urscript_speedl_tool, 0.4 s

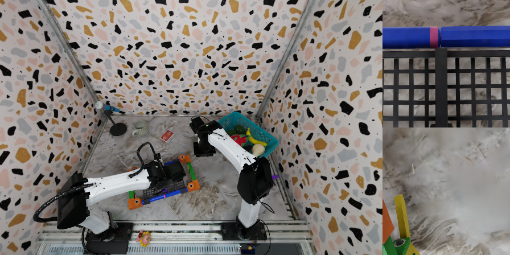R 67 728 430, -3 99 13, 100 1 9, 37. L -135 770 325, -14 88 46, 96 0 29, 8. Camera 889, 1 76 64, 100 -1 0

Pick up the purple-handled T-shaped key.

speedl(in_tool([0.051, 0.217, -0.009, -0.01, -0.04, 0.70]), a=5) # right
rq_move(163) # right
speedl(in_tool([0.025, -0.011, -0.064, -0.07, -0.01, 0.15]), a=5) # left
rq_move(255) # left
